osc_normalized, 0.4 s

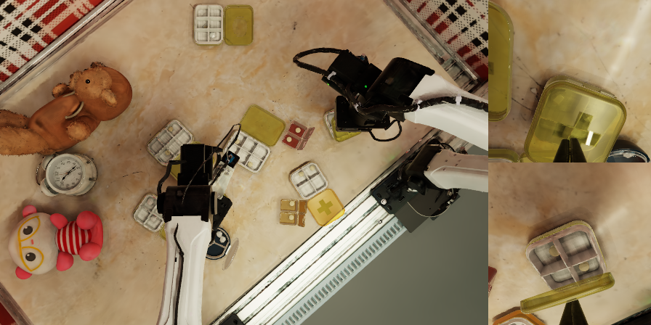R 189 -260 67, -3 1 -100, -65 -76 1, 0. L 257 90 48, -2 0 -100, -95 -31 2, 0. Camera 218 17 862, 7 -5 -100, -65 -76 0

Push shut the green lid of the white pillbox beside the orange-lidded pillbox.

[0.073, -0.027, -0.176, -0.004, 0.015, -0.018, 1.00, -0.048, 0.062, -0.119, 0.033, 0.047, 0.015, 1.00]
